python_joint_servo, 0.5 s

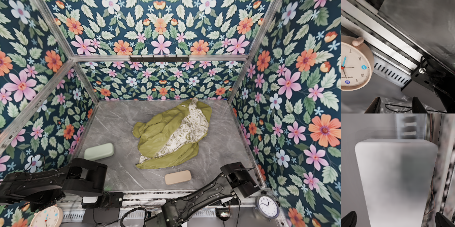R joints 109 91 61 -60 1 25, -89 -56 60, 0 -2 -100, 100 -9 1, 91. L joints 94 65 54 -80 1 58, -10 460 123, 0 0 -100, 58 -81 0, 34. Camera -121 -42 857, 64 -2 -77, -2 -100 0
right.servo_j([1.909, 1.595, 1.060, -1.047, 0.013, 0.441])
right.gripper.move(0.091)
left.servo_j([1.639, 1.128, 0.943, -1.389, 0.021, 1.018])
left.gripper.move(0.034)

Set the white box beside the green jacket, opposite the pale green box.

right.servo_j([1.900, 1.626, 1.013, -0.977, 0.006, 0.412])
right.gripper.move(0.092)
left.servo_j([1.639, 1.128, 0.943, -1.389, 0.019, 1.018])
left.gripper.move(0.033)
